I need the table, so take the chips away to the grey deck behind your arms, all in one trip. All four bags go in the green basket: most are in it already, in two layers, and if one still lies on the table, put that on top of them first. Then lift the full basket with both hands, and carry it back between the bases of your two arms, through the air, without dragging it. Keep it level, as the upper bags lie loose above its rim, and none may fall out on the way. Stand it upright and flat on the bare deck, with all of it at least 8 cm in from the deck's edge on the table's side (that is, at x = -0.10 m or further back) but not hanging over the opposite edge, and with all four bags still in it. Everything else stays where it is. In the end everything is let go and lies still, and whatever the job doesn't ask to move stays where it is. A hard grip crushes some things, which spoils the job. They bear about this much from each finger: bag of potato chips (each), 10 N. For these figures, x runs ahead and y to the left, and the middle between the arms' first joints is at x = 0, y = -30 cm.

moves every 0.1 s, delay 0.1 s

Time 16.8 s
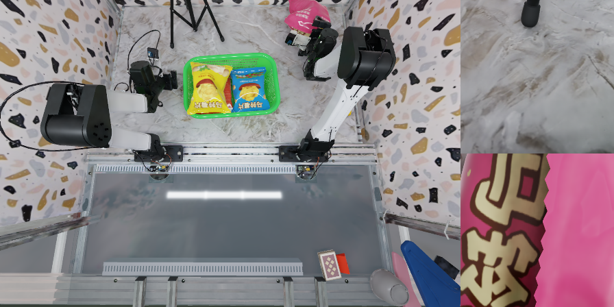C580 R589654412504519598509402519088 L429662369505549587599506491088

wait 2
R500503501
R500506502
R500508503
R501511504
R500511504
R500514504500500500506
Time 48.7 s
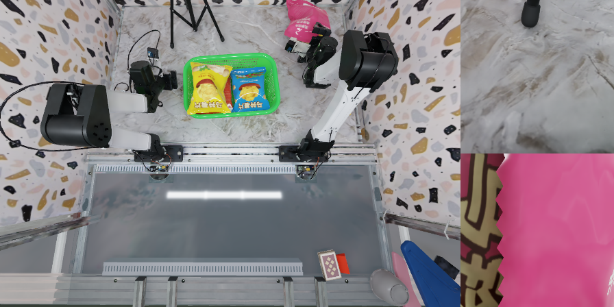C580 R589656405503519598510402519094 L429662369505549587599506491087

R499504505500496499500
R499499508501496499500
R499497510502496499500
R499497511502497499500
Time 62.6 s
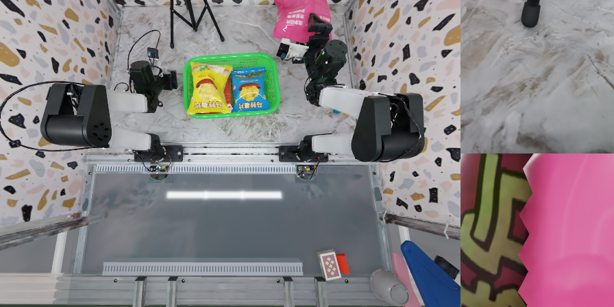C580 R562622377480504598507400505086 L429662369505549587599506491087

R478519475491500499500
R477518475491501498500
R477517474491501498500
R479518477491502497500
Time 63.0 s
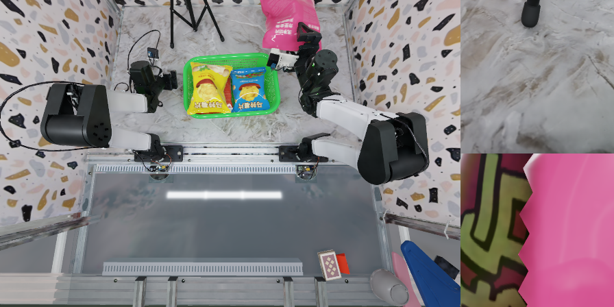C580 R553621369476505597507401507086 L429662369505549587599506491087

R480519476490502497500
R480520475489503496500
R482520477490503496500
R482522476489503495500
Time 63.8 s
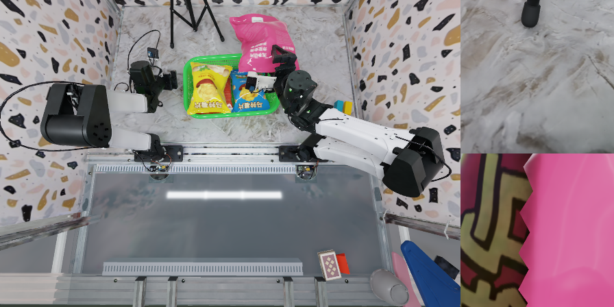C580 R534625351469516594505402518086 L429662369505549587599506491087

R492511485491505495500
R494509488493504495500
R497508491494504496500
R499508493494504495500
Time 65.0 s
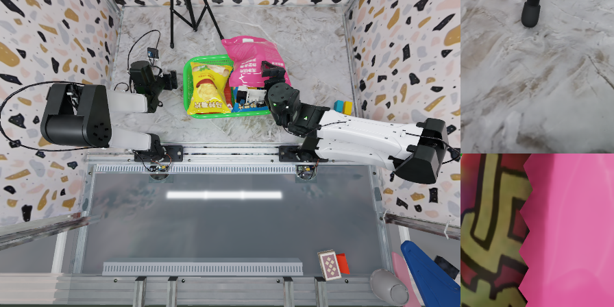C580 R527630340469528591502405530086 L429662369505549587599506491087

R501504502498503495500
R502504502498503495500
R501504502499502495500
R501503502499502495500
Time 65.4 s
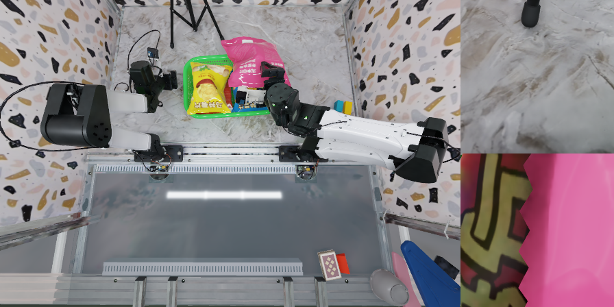C580 R527630340469529591502405531086 L429662369505549587599506491087

R501503502499502496500
R501501501499501497500
hold
hold
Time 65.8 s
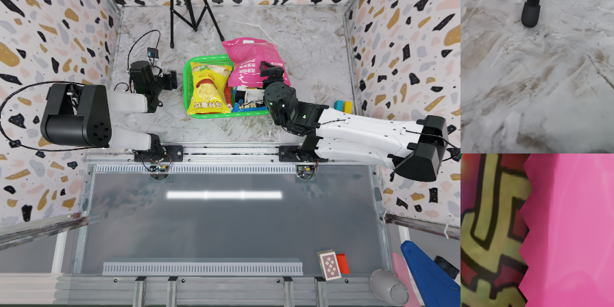C580 R527630340472531591499405532086 L429662369505549587599506491087

hold
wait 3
R499503499
R498506498499500500500
R498508498
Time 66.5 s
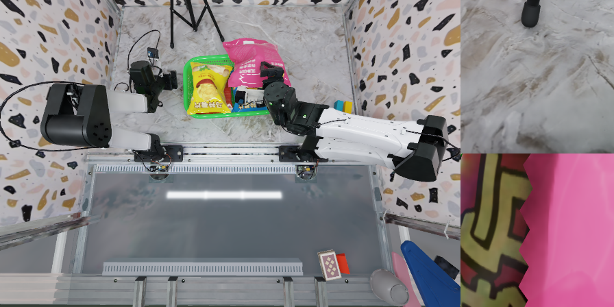C580 R527631340472532591498406533086 L429662369505549587599506491087

R498511498497500500500
R499512498497500500500
R499511498
R499510498
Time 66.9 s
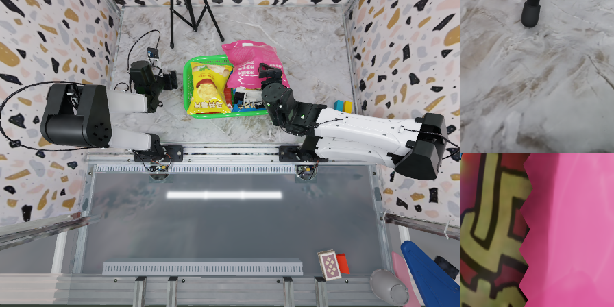C580 R526632340472533590498406534086 L429662369505549587599506491087

R500510498
R500509498498500499509
R501508498498500499509
R501508499498500499506
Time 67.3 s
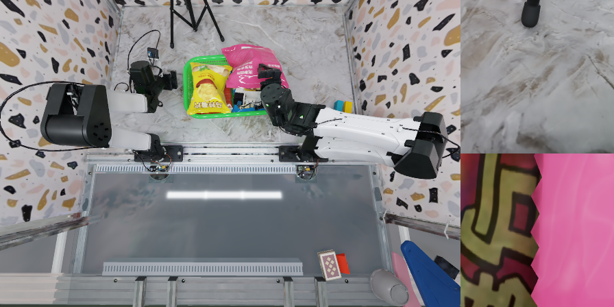C580 R526633340472534590499406535091 L429662369505549587599506491087

R501508499
R501508499
R501508499
R501507499
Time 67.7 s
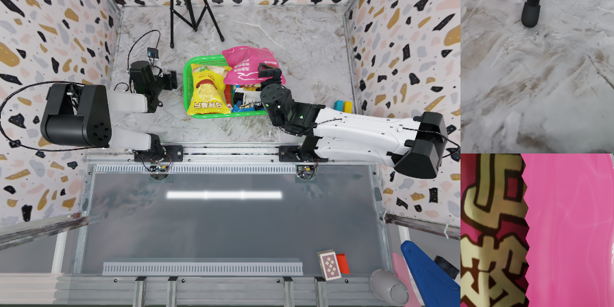C580 R526633340472534590499406535094 L429662369505549587599506491087

R501507499
R501506498
R501506498
R501506498
R501506499
R501505499
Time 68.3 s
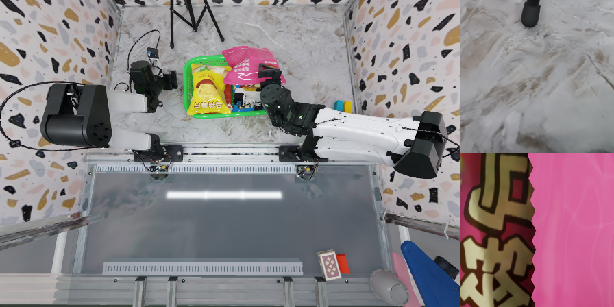C580 R526634340472534590499407536094 L429662369505549587599506491087

R501503499
R501502499
hold
hold
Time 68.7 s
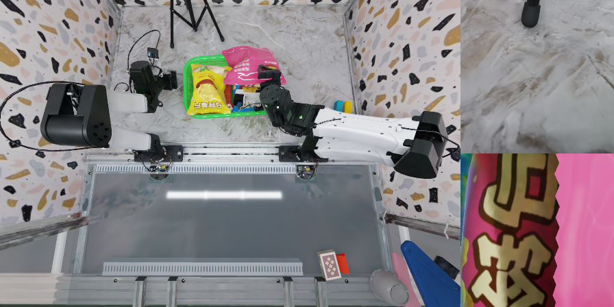C580 R526635339472536589498407536094 L429662369505549587599506491087

hold
hold
R501497496 L500497500499502500500
R502496492 L500494501499504500500
R504494485499500501500 L503485502497509501491
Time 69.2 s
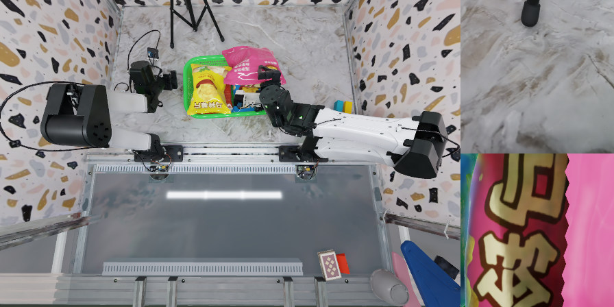C580 R526635339472536589497407537094 L429663368505549587599506491087

R507492481498501501500 L505476505497514502491
R509492479496501501500 L511470506495520502487
R510491480495502501500 L517472503492525503492
R510490482493502502488 L523480499488528503488
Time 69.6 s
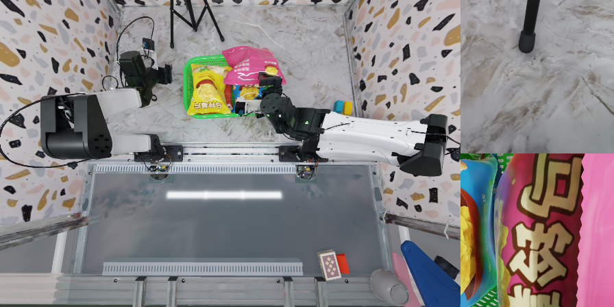C580 R526635332468539586496408540094 L429654372513549586598508481073

R510491482492501503488 L528485496487529503492
R510494483491501503480 L532490494486530503488
R509496483489500503487 L533493494486530502491
R507498483487498503480 L535497494486529502487
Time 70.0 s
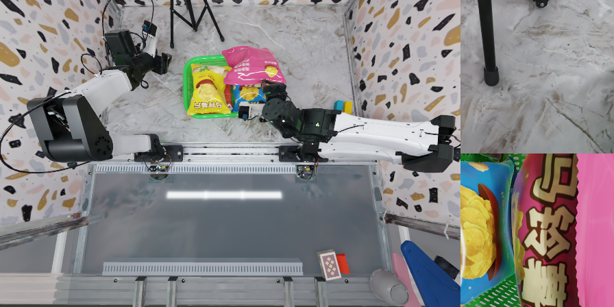C580 R528634326466545583499412547073 L435645375530556577590510457058

R505499483485497504487 L537499493486529502492
R504501483483496504480 L540499492486530502492
R503502484482495505487 L541499493487530502495
R502503485480494505493 L541500493487529502500
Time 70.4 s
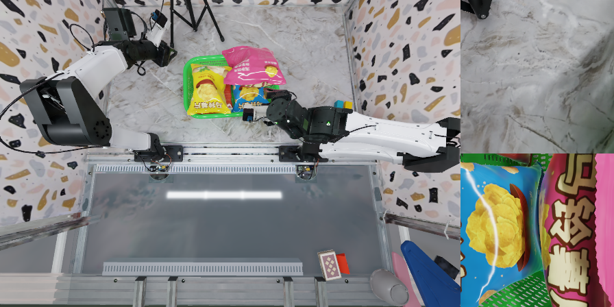C580 R530634321462554575500419559048 L445642377545565562576508435046

R501505486479493506500 L541502491487529501500
R499506486477492506500 L540505490487529501500
R496506485476491507500 L539506489487528501500
R494506485477489508500 L536507489487527501500
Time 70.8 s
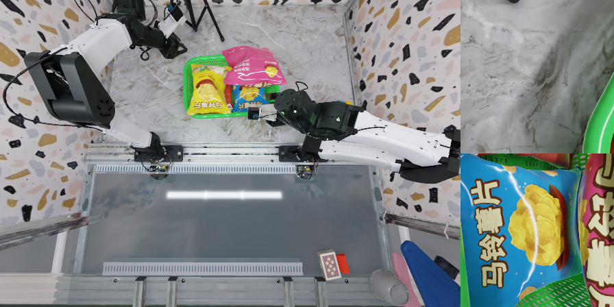C580 R531638318457566561503433574045 L457641379556571542556505417044

R492505486479488508500 L533507488488526500500
R492502487484488506500 L525506486490521499500
R490501488486488506500 L521507485490518499500
R490501489488489505500 L519506485490516499500
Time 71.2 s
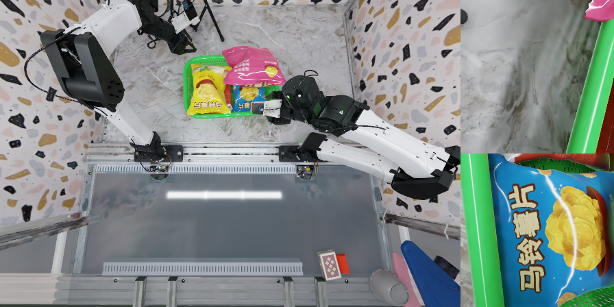C580 R532642316450574545504450586045 L465643379560576524537500407044

R492500492489490504500 L518504488491515499500
R492499493491491504500 L516504488491514498500
R493498494493492504500 L514504487492512498500
R493497495491491505500 L513504487491514498500
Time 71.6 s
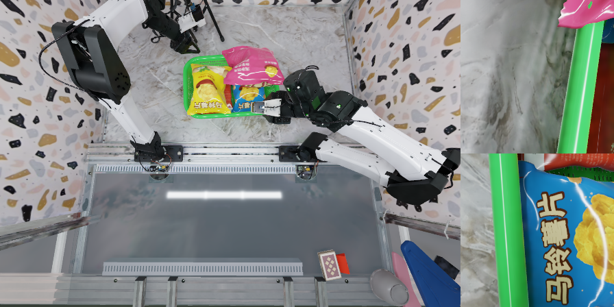C580 R531645315446577534501461592045 L470644379561578514526497403044

R494497496488491506500 L513505487490517498500
R494498496487491506500 L513505488489518498500
R493495494491491505500 L510504485490514498500
R492492493496491505500 L507503481491509498500
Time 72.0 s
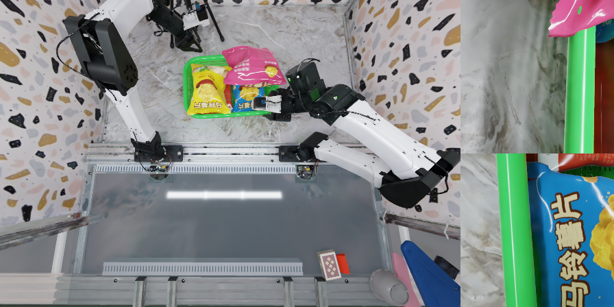C580 R531647315443579523500472596045 L472646380561579504513495401044

R493490494499493504500 L506500481492505497500
R495490497500495503500 L506499485493504497500
R496491499501496502500 L505498487493503496500
R497491499501496502500 L505498488494503496500
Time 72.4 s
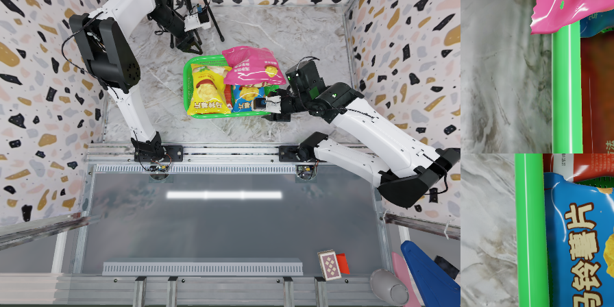C580 R530647314440578518497475597045 L473646378560580499509493401044

R497493500501497501500 L505499491495502497500
R499497499 L504500494496501498500
L503501497
hold
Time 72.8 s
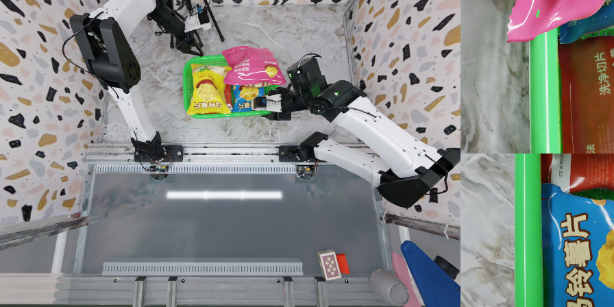C580 R529645314439577518495474596045 L474646375562578495507488401044

hold
hold
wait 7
R494511501 L504510500496500500500
R488521502 L508520498492500499500
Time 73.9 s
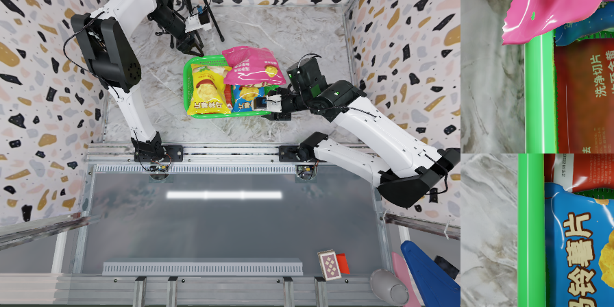C580 R529645313439577517494474596045 L474646375562578494506487401044

R484529504 L514526496491500499500
R483532506 L518527493491499499500
R485524509501504501500 L518520494494499499500
R486516511503504502500 L515516494496499499500
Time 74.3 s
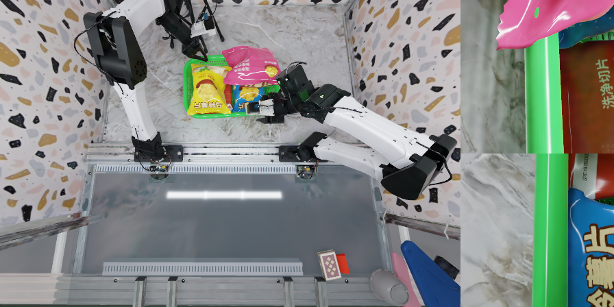C580 R524653313440579513491477597045 L478653375562577488505480402044

R491509509503504503460 L508512496497498499460
R495504507503503502460 L503509496497498499460
R499504504501503501477 L501507497497498499477
R499504504501503501484 L500507496497499500483
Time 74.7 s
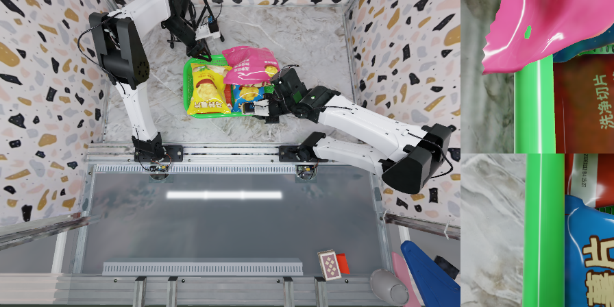C580 R522656314439578515492476597017 L481655374563577487505479402018

R499504504501502501484 L500507496497499500483
R499503504501502501484 L500507496497499500483
R499500504 L500503496
R499496503 L500499496
R499489503 L500493496
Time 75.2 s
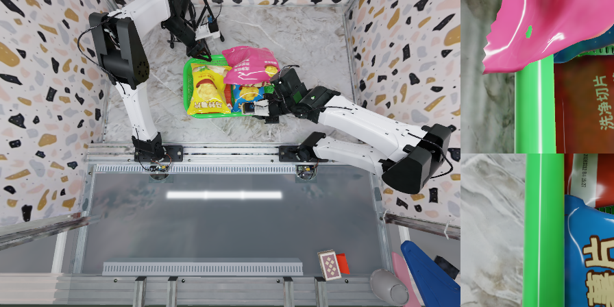C580 R522656314439578515493476597018 L481655374563576487506478403018

R499483503 L500486496
R499477501 L500480495
R499472499 L500474493
R499471497502502501490 L500471492
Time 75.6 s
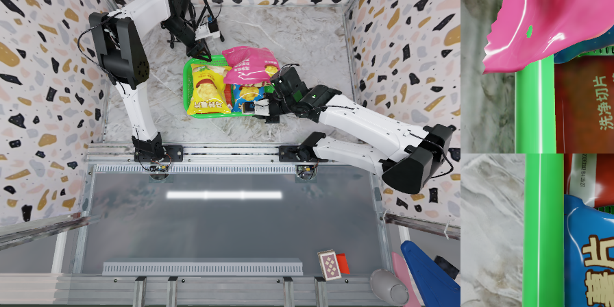C580 R522655314440579514493477597018 L481655373563576486506476403018

R499472497503502502490 L501470491
R499477499504501502490 L500472493
R498480502505501502490 L499473496504500500490
R498482505505501503490 L497474498504499500490
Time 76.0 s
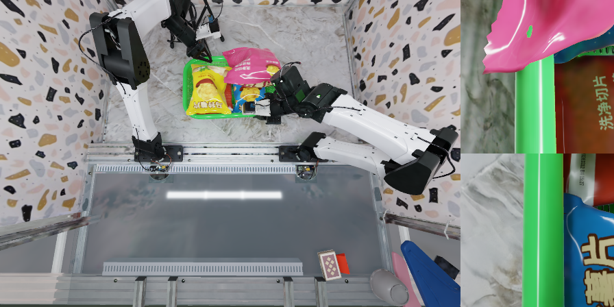C580 R522652311441580513494479598017 L482654371563576483505473404018

R497482506505500503490 L497474499504499501490
R497482506505500503490 L497474498504499501490
R497482506505500503490 L497474498504499501490
R497484506505500503490 L497475499504499501490
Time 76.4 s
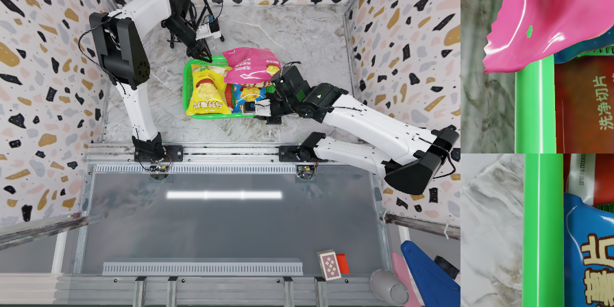C580 R522650311441580513494479598017 L482652371563576483506473404018

R497488506505500503490 L497481500504499500490
R496493505503501502490 L499490500
R497497504 L500498500
R497498503 L502502500
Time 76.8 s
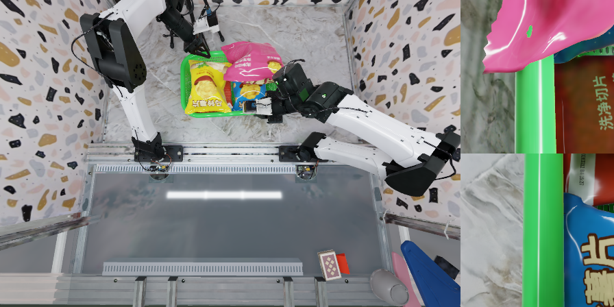C580 R522647312440578516493475597017 L481646371562577487507477403018

R497499503 L502502500
R497499503 L502502500
R497499503 L501502500
R497499503 L501502500
R498499502 L502502500
R498498502 L502502500
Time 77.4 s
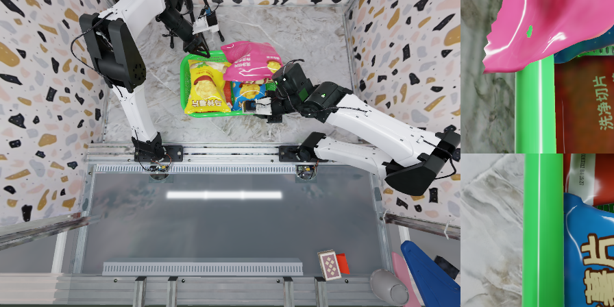C580 R522647312440578516493475597017 L480646371563577487507478403018

R499498502 L502502499
R499498502 L502502499
R499498502 L502502499
R499499502 L502502499
R499498502 L502502499
R499499501 L502502499
R499498501 L502501500
R499498502 L502501500
R499498502 L502501500
R499497499 L502499497
R499495495 L502498494
R499493487 L503495485
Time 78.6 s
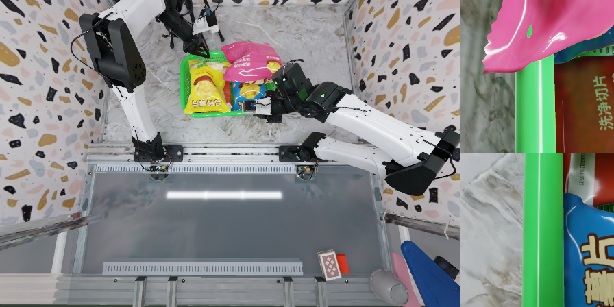C580 R522648312440579515493476597017 L480647371563577487507477403018

R499490480 L503490479
R500487470503501502490 L503484469502501500490
R500487465504501502490 L503479463504501500490
R501490477505501502490 L502482473504500500490
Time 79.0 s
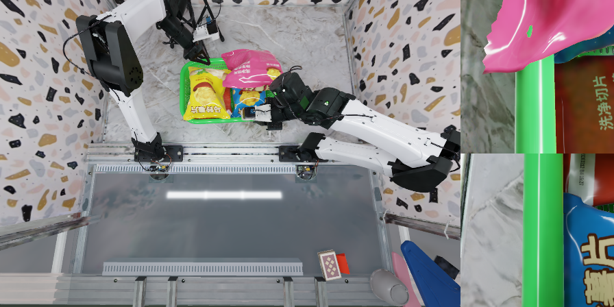C580 R521646303440579513494479598017 L481648363563576483506474404018

R501494477505501501490 L502486472504500500490
R500496473505500500490 L503490471504500499490
R501497468505501500490 L503491464504501499490
R502497466505501501490 L504489462505500500490
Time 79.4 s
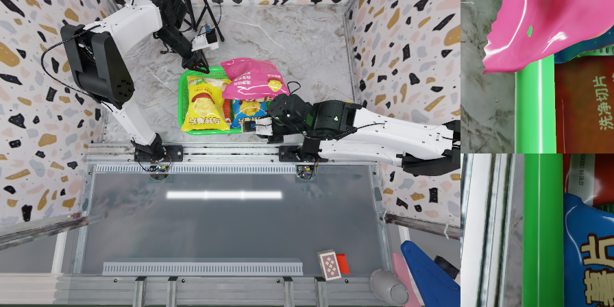C580 R521644292440579513494479598017 L480646351562576482506473404018

R502498466506501500490 L505489463505501499490
R502498465506502500490 L506490462505501499490
R502497477507502500490 L506490473505501499490
R502498479508502500490 L506490474506501498490
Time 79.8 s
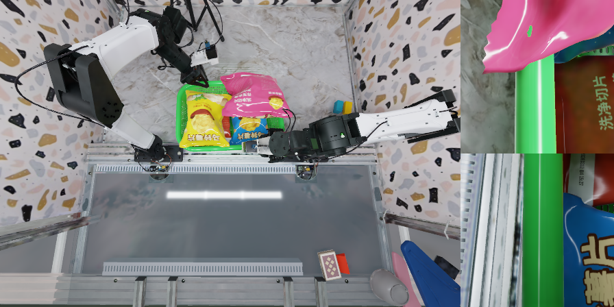C580 R520643277439578512495481598017 L480645336561577481506472404018

R503500477508501499490 L506491473507500497490
R503500470508501499490 L506492465507501497490
R503499480508501499490 L506490475507500498490
R503500481509501499490 L508490477507501498490
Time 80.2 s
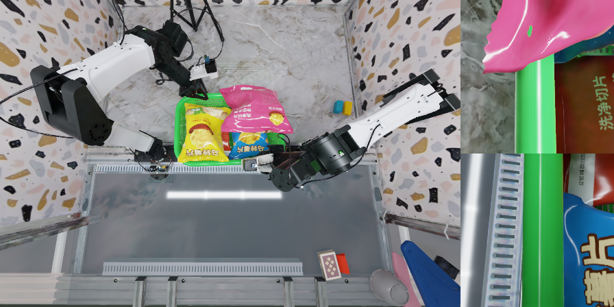C580 R519643262439578512496482598017 L479645322560577480506471404018

R505502480510501499490 L509491476507501497490
R505502473510501499490 L508492467507500497490
R505502483510500499490 L507491477507499497490
R506502486511500498490 L508490479508499497490
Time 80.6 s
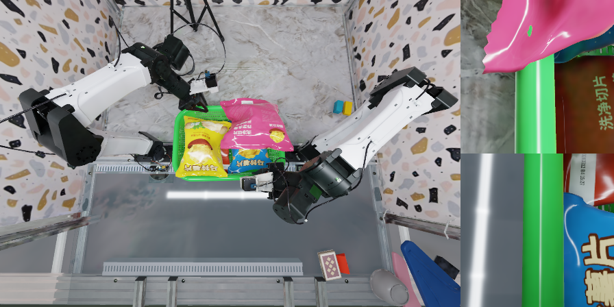C580 R519643251438578512497483599017 L479645311560577479504470405018

R507502486512500498490 L509490480508499496490
R506503478512500498490 L509491473509500496490
R506503489513500498490 L508490482509499496490
R508504491514500497490 L510490484510499496490
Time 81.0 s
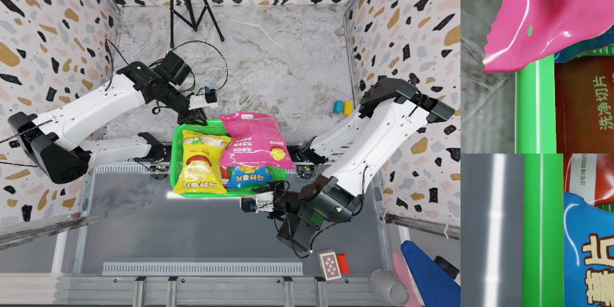C580 R518642238438577511498485599017 L479645298559578477504469405018

R509504490514500497490 L512490483510499495490
R509505484515500497490 L512491477511499495490
R509506495515499496490 L510491487511498494490
R511506496516499496490 L512490488512497494490
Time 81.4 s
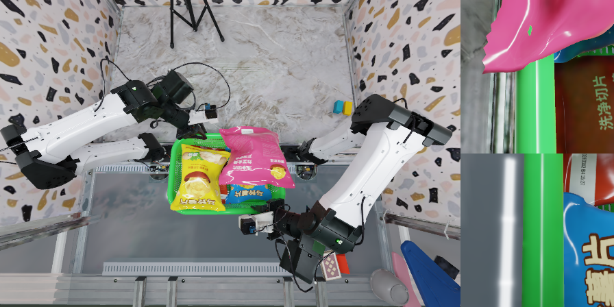C580 R517642225437577510500487599017 L479645286557578475503467406018

R513506495517499495490 L514490486512498493490
R513506487517499495490 L514490479512498493490
R512506497517499495490 L513490489512497493490
R514506498517498495490 L514490490513496492490
